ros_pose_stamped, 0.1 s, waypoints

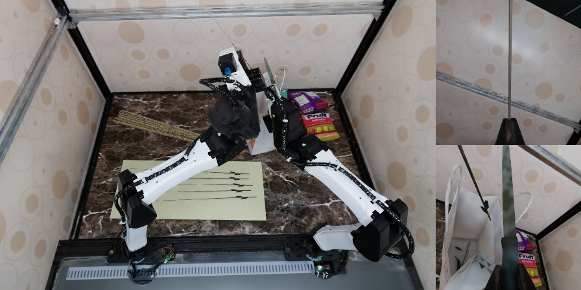R 385 -179 338, 95 -13 -30, 2 -89 46, 17. L 344 -31 563, 95 6 29, -6 -92 39, 1. Camera -172 27 985, 53 -1 -85, -1 -100 0
right_pose: {position: {x: 0.3852, y: -0.1795, z: 0.3376}, orientation: {x: 0.792, y: 0.148, z: 0.561, w: 0.188}}
right_gripper: {position: 0.0172}
left_pose: {position: {x: 0.3440, y: -0.0308, z: 0.5631}, orientation: {x: 0.577, y: 0.143, z: 0.791, w: 0.144}}
left_gripper: {position: 0.0007}

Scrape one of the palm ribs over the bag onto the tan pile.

right_pose: {position: {x: 0.3844, y: -0.1815, z: 0.3382}, orientation: {x: 0.789, y: 0.136, z: 0.567, w: 0.193}}
right_gripper: {position: 0.0000}
left_pose: {position: {x: 0.3423, y: -0.0268, z: 0.5745}, orientation: {x: 0.558, y: 0.146, z: 0.802, w: 0.155}}
left_gripper: {position: 0.0000}
